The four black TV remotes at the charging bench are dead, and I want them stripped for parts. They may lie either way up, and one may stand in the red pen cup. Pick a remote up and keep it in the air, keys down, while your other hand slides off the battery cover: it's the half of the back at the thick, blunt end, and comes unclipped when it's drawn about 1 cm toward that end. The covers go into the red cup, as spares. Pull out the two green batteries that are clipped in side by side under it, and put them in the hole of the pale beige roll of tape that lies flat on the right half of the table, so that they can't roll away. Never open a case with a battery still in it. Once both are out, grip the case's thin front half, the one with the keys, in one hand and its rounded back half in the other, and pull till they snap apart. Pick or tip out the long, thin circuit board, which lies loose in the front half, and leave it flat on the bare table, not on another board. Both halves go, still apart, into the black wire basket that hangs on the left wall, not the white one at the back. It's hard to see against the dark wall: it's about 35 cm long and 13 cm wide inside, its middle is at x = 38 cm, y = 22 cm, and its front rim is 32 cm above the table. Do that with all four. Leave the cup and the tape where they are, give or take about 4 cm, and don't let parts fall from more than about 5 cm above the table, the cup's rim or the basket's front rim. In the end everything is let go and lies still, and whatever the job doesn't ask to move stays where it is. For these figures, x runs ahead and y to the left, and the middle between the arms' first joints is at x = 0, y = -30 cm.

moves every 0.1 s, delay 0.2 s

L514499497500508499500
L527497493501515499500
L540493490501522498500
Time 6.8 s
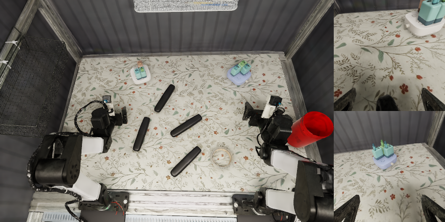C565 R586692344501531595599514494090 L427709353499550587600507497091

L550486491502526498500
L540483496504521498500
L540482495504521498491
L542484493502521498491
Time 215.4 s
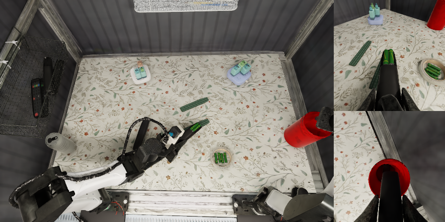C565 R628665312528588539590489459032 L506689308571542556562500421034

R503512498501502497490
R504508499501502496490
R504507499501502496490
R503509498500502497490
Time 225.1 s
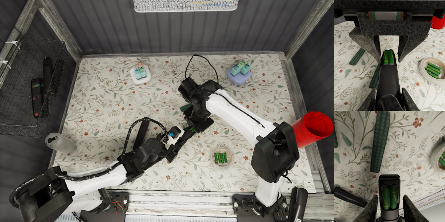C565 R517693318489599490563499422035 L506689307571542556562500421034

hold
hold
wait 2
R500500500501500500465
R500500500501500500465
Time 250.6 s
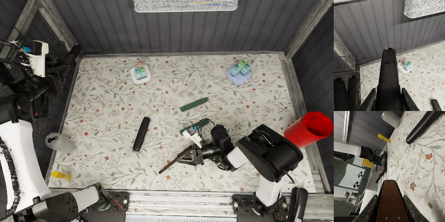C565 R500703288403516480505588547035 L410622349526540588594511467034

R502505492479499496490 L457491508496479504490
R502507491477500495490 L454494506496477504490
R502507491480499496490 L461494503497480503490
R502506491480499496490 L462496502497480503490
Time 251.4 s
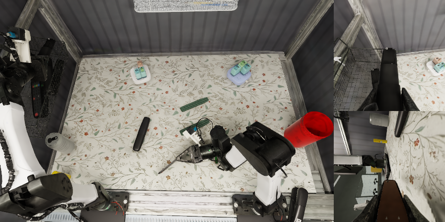C565 R500705288403516480514598511035 L389622357493547588598520497034

R502500491474500494490 L479491497502489503490
R503496491474500494490 L485495497503491502490
R503492491475500494490 L488499498504493501490
R502491491480499496490 L491501498504495501490
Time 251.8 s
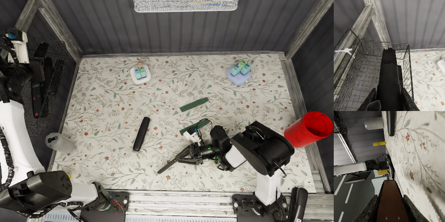C565 R500705288403515480518598488035 L384625357484550585597523505034

R502494491487498498490 L493499497504495501490
R503500490491497498490 L494492496506496502490
R503502490494497499490 L495488495506496502490
R503501490495497499490 L496486494506496502490
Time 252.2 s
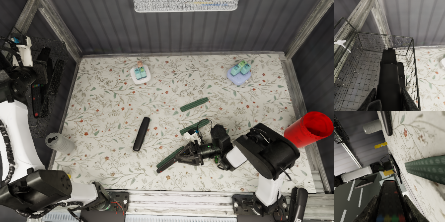C565 R500702289403515480520594473035 L382631358482552583597523506034

R503501491496497500490 L496485494507496502490
R503501491497497500490 L496486494507496502490
R503501492498497500490 L496487494506496502490
R502502494 L496486494506496502490
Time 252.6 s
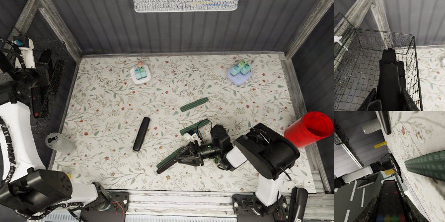C565 R500702288403515478521593470035 L382634358482552583597523507034

R501501497 L496484494506496502490
R501502499 L496482494506496502490
L496480494506496502490
L496480494506496502490
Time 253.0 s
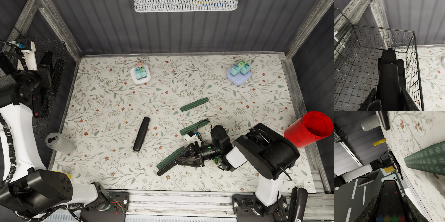C565 R500702286404514476521593469035 L382636358482552584597523507034

L497481494506496502490
L497481494505497502490
L497483495505497501490
L497488497503498501490
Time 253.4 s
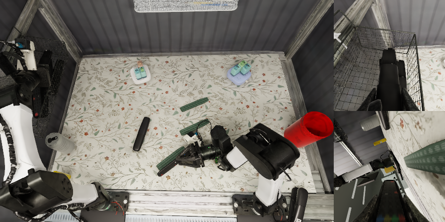C565 R500702286404514476521593469035 L382634358481550584597523508034

L497493499
L499497500
L500497501
L500497501
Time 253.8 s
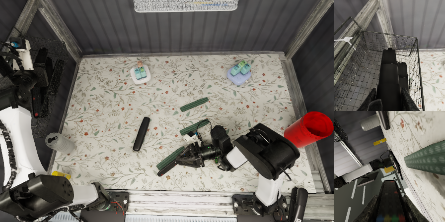C565 R500702286404514476521593469035 L381631357479548585596524511034

L500497501
L500498501
hold
L500503500
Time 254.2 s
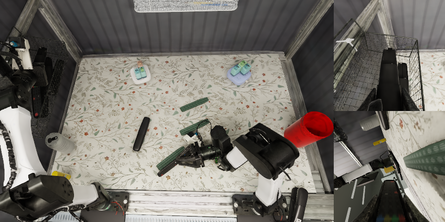C565 R500702286404514476521593469035 L381630357478547586596524511034

L500503500
L500503500
L500503500
R500497500504500500490 L500503500500500499522
R500495500508499501490 L500503500499500499522
R500488501515498502490 L501499500499500499520
R499480503522498503490 L503495501
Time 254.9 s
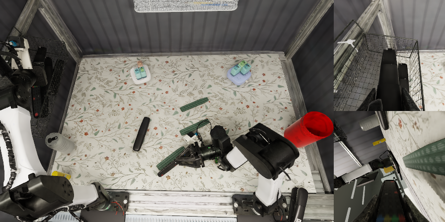C565 R501703286404515475522593469035 L381630357478547586596524511044

R499474505526497504490 L513488501
R498473507528497503490 L522487501
R498473508528497503490 L523494500499503496500
R499473507527497502490 L523500499500506494500
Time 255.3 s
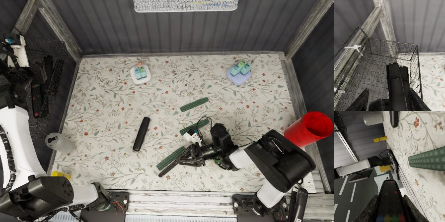C565 R501698285405517475520597488035 L381625357477544587596525513054

R500471507527497502490 L525502494502511491500
R500469507527497501490 L533499490505517489500
R500465508527497501490 L542501485507522487500
R501463508527497501490 L547501483508524486500
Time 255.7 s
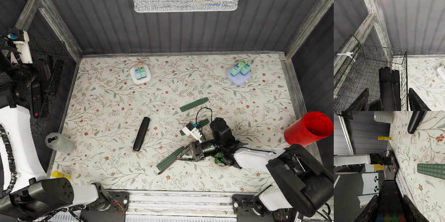C565 R501689287405521476518597515035 L388623357484543589597521507054

R502463508526497501490 L551502482509525486500
R503464508525497501490 L553503481509525487500
R503473506519498501490 L542502485507520490500
R503473506518498501490 L541503484506519490505
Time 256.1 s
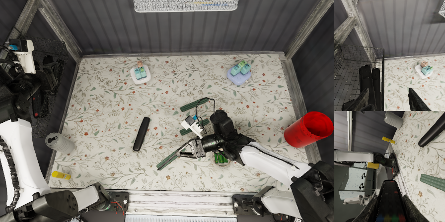C565 R500677289406526478514589543035 L400624350509537592599507487054

R503471506519498501490 L542505483506519490505
R502468507519499501490 L540510482504518490500
R502463507520499503490 L542510479504519490500
R503464506520498502490 L543509478504520491500
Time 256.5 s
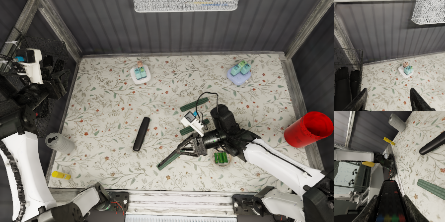C565 R501673290406529479513582555035 L409624345525531592597501474058

R503465506519498502490 L544511477503520491500
R503464507520499502490 L546512476503520491506
R504464505520499502490 L546514475502520490506
R504464505520499503490 L547516475501520490500
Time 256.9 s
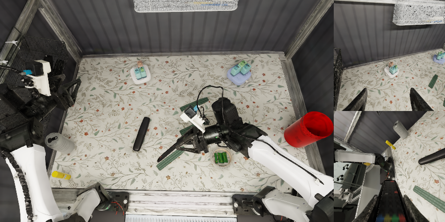C565 R501664292407531482510571569035 L419627337540525588592495460059

R503463506520498503490 L547516474501521491500
R504464506520498503490 L547516474501521491500
R504464505520498502490 L546517473500521491500
R504467504518499502490 L546518473499521491505
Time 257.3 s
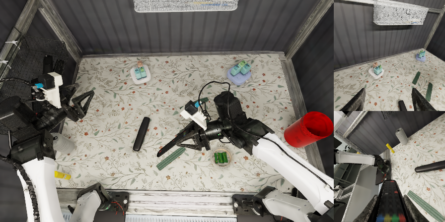C565 R501656294407532485507558581035 L431630329555519581584490446063

R504470503517499502490 L545518473499521491505
R504473502515499502490 L543518473499521491500
R504475502514500502490 L543519473498521492500
R504475502512500502490 L543518473498521492500
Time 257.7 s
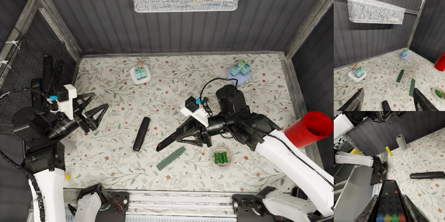C565 R501650296407533487504545589035 L443634321570513570572485432067

R504478502511500502490 L540518474498520493500
R504479501509501502490 L539519474497520493506
R503481501508501502490 L539519474497520493506
R503483501506501502490 L535517477497518494500
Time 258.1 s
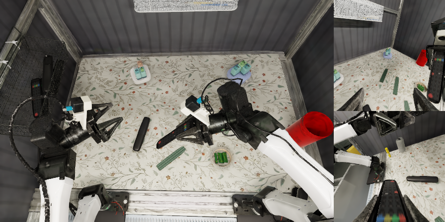C565 R501646297407534489502536593035 L455638313583508556556482419069

R503482501505501502490 L535517477496519494500
R503483500505501502490 L536517478496521495500
R503485500504501502490 L530516482496518496500
R502486500503502502490 L530517483496519496500
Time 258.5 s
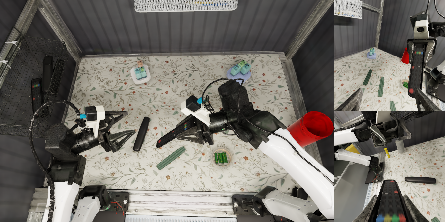C565 R502645297407535489502533594035 L466641305592503539539479410073

R502486500503502502490 L531518484496521496500
R502486500503502502490 L532518484496522497500
R502488500502501502490 L529516485496522498500
R501493500 L520510488498517498500
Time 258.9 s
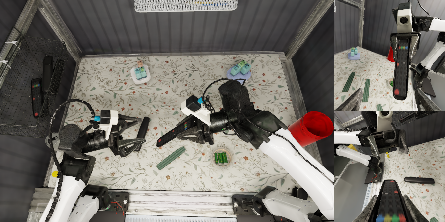C565 R502644297407534490502531595035 L476645300598500520520476405073

L516509489498515499500
R500502500 L511507490498512499500
R500502500 L508507491498510500500
R500502500 L512508493498507500500
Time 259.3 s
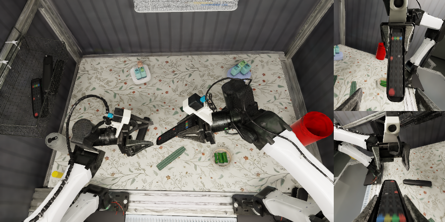C565 R502641297406533492502529596035 L482647298600498503503474404073

R500502500 L516509493497505500500
R500502500 L514509494497503501500
R500502500 L513509498497501501500
R500502500 L512509501496499501500
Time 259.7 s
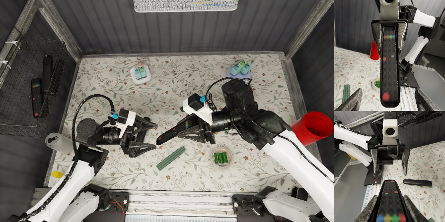C565 R502641297406533492502530595035 L485648296600498497496475403073

L514510501496499501500
L511510503497499501500
L510509503497498501500
L510509503
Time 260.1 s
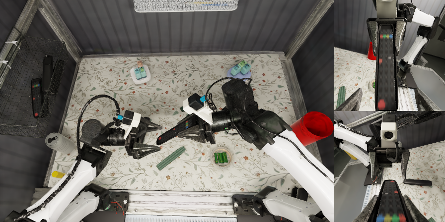C565 R502641297406533492502530595035 L488648295600498495495473404073

L509507501
L509508502
L509508502
L507507501
